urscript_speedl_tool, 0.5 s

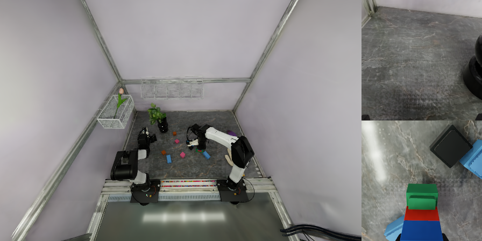R 154 813 375, 1 100 -3, 9 3 100, 31. L -288 808 496, -14 44 89, 99 -3 17, 94. Camera 900, 0 78 63, 100 0 0

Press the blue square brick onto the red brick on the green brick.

speedl(in_tool([0.073, -0.123, -0.001, 0.00, 0.00, -0.29]), a=5) # right
rq_move(210) # right
speedl(in_tool([0.000, 0.000, 0.000, 0.00, 0.00, 0.00]), a=5) # left
rq_move(0) # left
